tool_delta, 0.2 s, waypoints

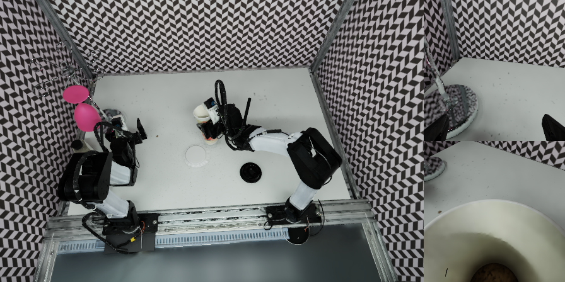R -19 806 514, -62 51 60, 71 5 70, 77. L -339 802 494, -22 11 97, 97 -3 23, 94. Camera 927, 0 89 46, 100 0 0

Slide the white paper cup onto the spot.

R500514505493500498498 L500500500
